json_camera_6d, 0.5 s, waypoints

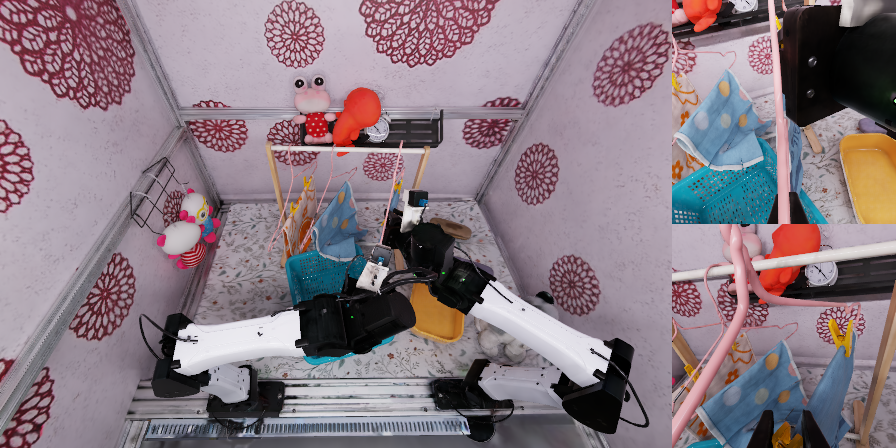R 136 -25 681, -25 -64 72, 96 -7 27, 18. L 83 103 614, 27 -47 84, 94 30 -13, 3. Camera 896, 0 -64 -76
{"right": {"position": [0.136, -0.025, 0.681], "rotation": [0.126, -0.764, -0.633, 0.960, -0.067, 0.271], "gripper": 0.018}, "left": {"position": [0.083, 0.103, 0.614], "rotation": [0.195, -0.829, -0.524, 0.944, 0.304, -0.131], "gripper": 0.003}}

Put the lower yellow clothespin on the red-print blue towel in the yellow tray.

{"right": {"position": [0.136, -0.021, 0.682], "rotation": [0.114, -0.767, -0.632, 0.957, -0.085, 0.276], "gripper": 0.013}, "left": {"position": [0.084, 0.104, 0.614], "rotation": [0.199, -0.829, -0.522, 0.942, 0.309, -0.132], "gripper": 0.000}}
